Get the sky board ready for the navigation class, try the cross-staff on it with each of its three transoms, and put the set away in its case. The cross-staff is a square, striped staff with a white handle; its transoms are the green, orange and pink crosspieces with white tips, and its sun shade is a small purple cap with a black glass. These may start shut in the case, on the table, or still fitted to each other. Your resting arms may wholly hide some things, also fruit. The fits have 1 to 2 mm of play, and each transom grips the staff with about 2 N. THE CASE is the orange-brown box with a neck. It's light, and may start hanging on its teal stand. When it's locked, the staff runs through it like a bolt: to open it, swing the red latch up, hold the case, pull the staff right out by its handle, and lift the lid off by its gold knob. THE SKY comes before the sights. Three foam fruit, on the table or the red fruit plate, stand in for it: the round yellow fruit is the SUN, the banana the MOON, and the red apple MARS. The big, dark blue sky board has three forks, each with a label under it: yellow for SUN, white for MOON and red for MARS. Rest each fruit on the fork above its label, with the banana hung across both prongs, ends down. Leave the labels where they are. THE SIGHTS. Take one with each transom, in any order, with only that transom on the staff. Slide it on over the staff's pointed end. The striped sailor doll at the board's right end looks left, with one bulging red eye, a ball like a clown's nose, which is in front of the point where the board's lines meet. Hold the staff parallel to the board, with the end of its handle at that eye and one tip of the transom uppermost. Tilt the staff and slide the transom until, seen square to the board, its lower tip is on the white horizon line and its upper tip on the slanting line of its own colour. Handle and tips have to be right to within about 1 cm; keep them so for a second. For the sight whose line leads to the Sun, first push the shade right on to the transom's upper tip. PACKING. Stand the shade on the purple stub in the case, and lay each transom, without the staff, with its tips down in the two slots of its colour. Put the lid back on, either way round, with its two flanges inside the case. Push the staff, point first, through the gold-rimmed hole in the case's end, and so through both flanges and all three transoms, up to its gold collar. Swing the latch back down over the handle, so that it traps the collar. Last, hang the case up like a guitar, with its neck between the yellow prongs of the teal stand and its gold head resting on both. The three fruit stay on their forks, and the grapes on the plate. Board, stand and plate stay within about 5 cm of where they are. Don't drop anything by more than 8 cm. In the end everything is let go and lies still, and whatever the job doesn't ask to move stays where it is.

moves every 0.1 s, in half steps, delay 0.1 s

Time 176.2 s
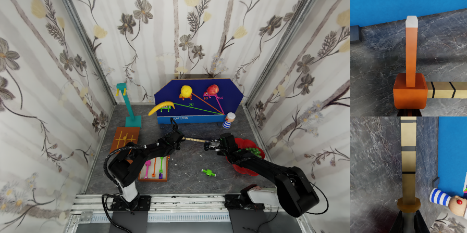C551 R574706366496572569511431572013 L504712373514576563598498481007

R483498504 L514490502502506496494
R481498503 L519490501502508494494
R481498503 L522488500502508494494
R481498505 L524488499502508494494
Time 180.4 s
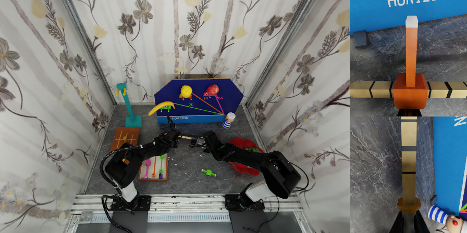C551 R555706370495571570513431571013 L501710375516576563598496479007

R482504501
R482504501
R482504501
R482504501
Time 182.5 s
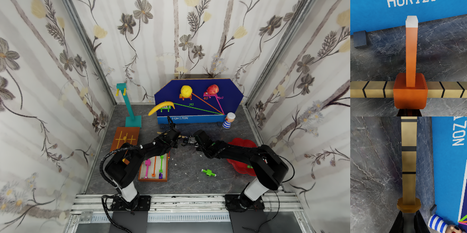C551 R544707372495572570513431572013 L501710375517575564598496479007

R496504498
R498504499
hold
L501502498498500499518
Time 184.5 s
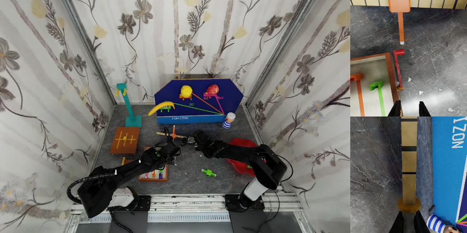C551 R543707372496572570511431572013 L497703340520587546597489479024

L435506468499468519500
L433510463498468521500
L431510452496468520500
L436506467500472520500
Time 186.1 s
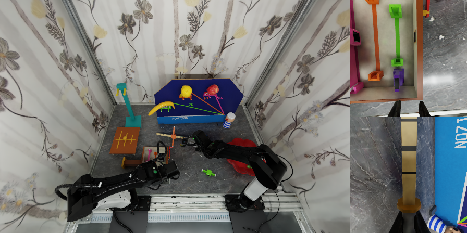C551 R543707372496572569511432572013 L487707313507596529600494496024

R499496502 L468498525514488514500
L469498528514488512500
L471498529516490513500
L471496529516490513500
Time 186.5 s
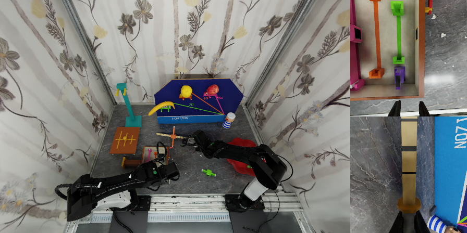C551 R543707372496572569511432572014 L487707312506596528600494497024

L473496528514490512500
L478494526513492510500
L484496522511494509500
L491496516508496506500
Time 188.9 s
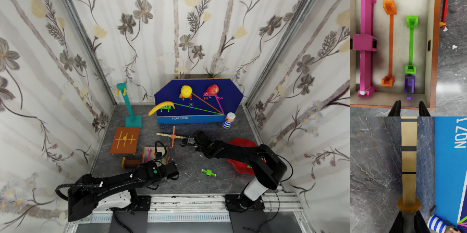C551 R543707372496572569511432572014 L483708316499594535600501502024

L500538504497506501500
L504532506
L502534505
L501534503
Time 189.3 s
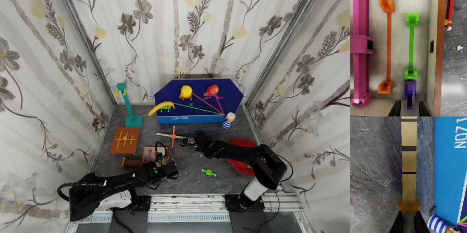C551 R543707372496572569511432572014 L483712317499594535600501501024

L499534502
L498532504
L498530504
L499524502
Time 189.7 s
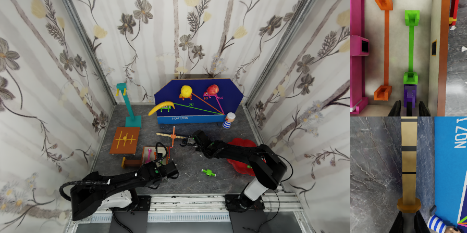C551 R543707372496572569511432572014 L483715318499594535600501501024

L499520497
L497516497
L495516496
L495516496
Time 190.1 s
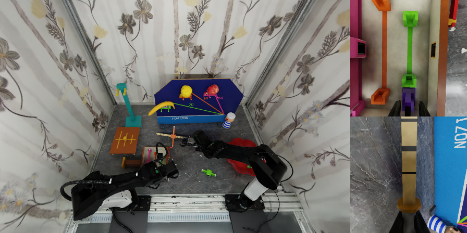C551 R543707372496572569511432572014 L483715318500594535600500500024

L495516496
L495514496
L499508497
hold
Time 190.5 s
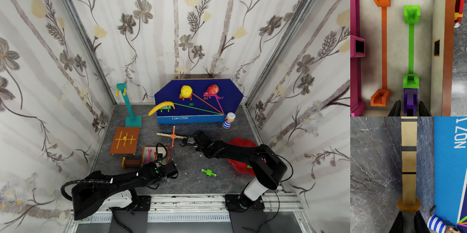C551 R543707372496572569511432572014 L482717318499594534600501499024

hold
hold
hold
hold
L498500499500500500487
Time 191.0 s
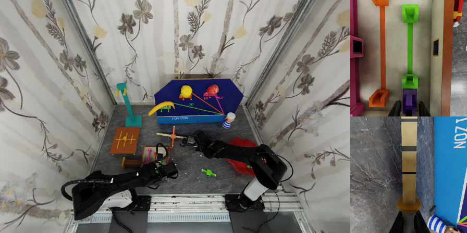C551 R543707372496572569511432572014 L483717318500594534600501499024

L498500499500500500487
L498500499500500500492
hold
hold
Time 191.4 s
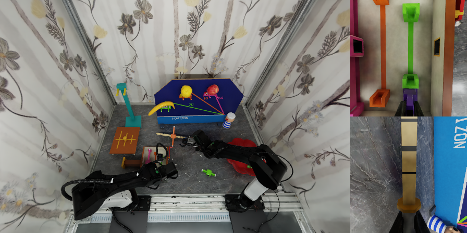C551 R543707372496572569511431572014 L482717318499594534600501499012

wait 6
L500498500500500500489
L500500500500500500489
L500500500500500500494
L502500501500500500494
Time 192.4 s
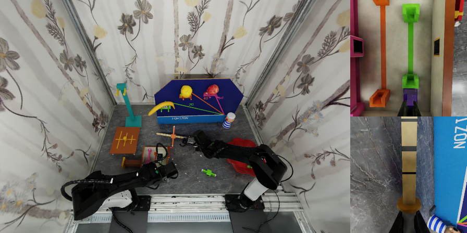C551 R543707372496572569511431572014 L483717318499594534600501499007

L500500500500500500494
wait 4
R491476516504494500490 L500486500
R481450529507488499490 L500472500
R472430540512482498490 L502458501
R479446528508484497490 L503460503
R482448523509478493490 L503450503
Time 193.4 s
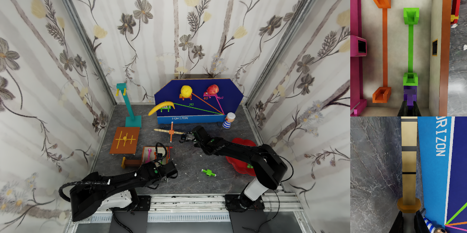C551 R539696378491566575510426567013 L483714318501594535600500499007

R478444521511468489490 L499440502
R479446519515466489490 L505422513499496497494
R480446517519466491490 L511412526498494495494
R480454511521466491490 L510412532495494496494
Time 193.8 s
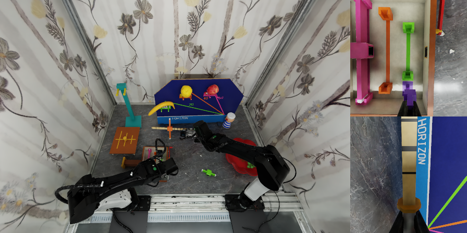C551 R537689381486562577501422563013 L484705320502594535600498500006

R482472507515472495490 L504438521494498500494
R488484502516474494490 L506444522492498499494
R493494495518474494490 L509444525490498498494
R495498491521472491490 L517428537492494494494
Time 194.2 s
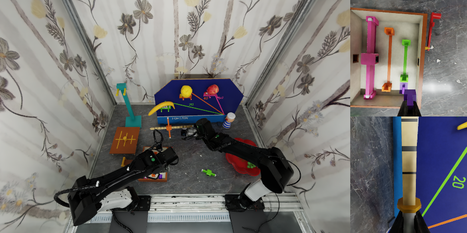C551 R536683383479555581492417555013 L485695325503594533600496505006

R494498493518476494490 L519438532494498493494
R494496493519476495490 L520444535492498492494
R496496488524476495490 L519448538490496492494
R499502482526476494490 L524438551489492489494
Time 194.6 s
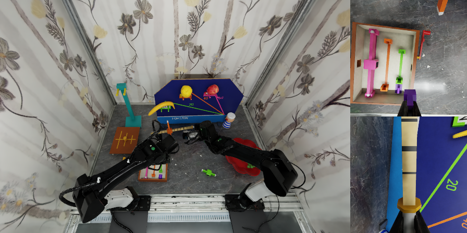C551 R537682382474549583484413547013 L487685331505595531599492509006

R497502486522478494490 L524448541493496491494
R499504482524478495490 L525456543492496488494
R504508476528478496490 L527462548490494487494
R509514469528478495490 L533460561491490485494
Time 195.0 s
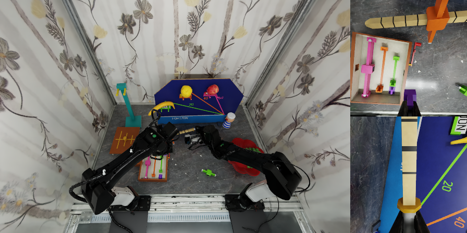C551 R538684379469543585477410537013 L490677340509596528598487514006

R504512476526480496490 L530466552493494486494
R503508477525482497490 L528484542492494488494
R504506476524484499490 L524496536492496488495
R507512473522486499490 L525502539494494489494
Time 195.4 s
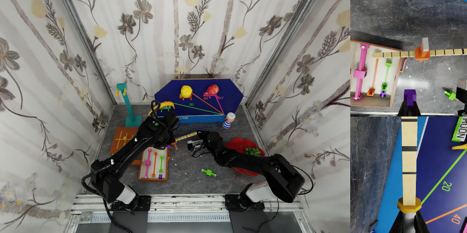C551 R541689374464535586471408526013 L494674349513596524596481521006

R506510474520488500490 L524500536496496490494
R502506479517488501490 L525496534498496488494
R501502483514488502490 L525492532501496487494
R498504484513490501490 L524492532502496490494
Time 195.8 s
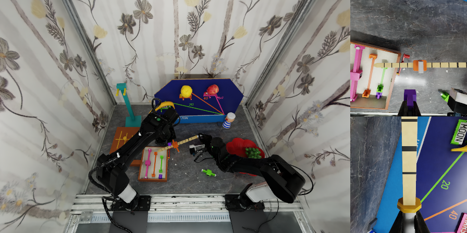C551 R543691372463531587469407520013 L495676352515597521595480524006

R501510483511490500490 L524492530502496490494
R501514483509490499490 L524492532504496491494
R501518481508490497490 L522494531502496490494
R500518485505492498490 L519492527504496491495
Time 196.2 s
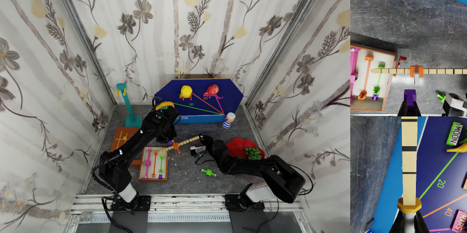C551 R544691370461526588469406514013 L496676355517597520594478525006

R498516488505492498490 L517490522504496491495
R497516492503492499490 L516490518505498493495
R497518492501492498490 L515490515505498493495
R498522490499494497490 L515490515505498493495
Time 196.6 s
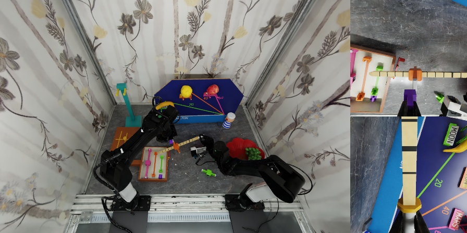C551 R544690370460524588469405511014 L497676356518596520594478525006

R498522490497494497490 L514490514504498495495
R498520490497494497490 L512490514504498495495
R498510495 L509494510
R499504497 L505498504
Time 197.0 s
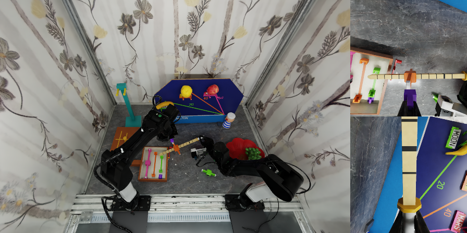C551 R544692368458525587468406512014 L498675358519596522593475525006

hold
hold
hold
hold
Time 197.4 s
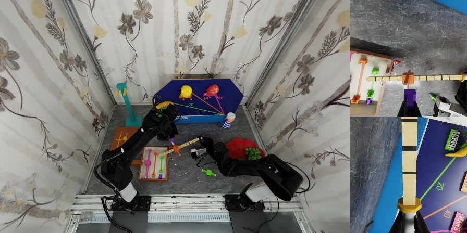C551 R544693368457525587468406511014 L499675358520595522593474526006

hold
L500508500498498499495
L500514500
L497520501
L496526498497496501495
L493532497495496502495
L491534496494496504495
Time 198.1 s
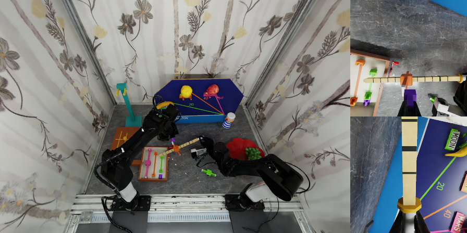C551 R544693368457525587468406511014 L499676359521595523593473527006

L493528497497496503495
L493524497
L491520496
L491516496
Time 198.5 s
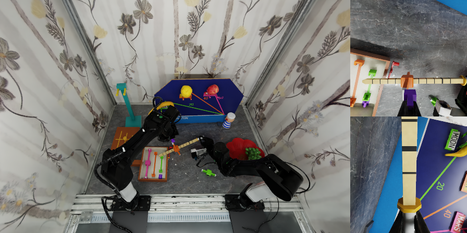C551 R544693368457525587468406511014 L499678359521595522592473528006

L491516496
L490516494
L491512496
L493506497
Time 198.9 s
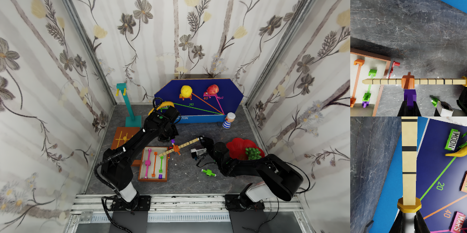C551 R544693368457525587468406511014 L499680358520596521592474529006

L496500500
hold
hold
hold
L494498498
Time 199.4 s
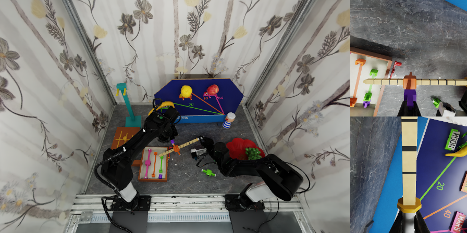C551 R544693368457525587468406511014 L498680358519596521592475529006

L493500495
L493500495
L495496496
L498490499
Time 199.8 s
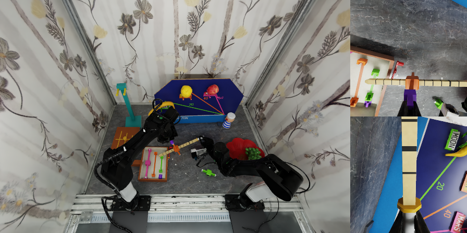C551 R544693368457525587468406511014 L497681358518596520592476530006

L500488500
L501488498
L501488498
L501490498
L501490498
L501494498
hold
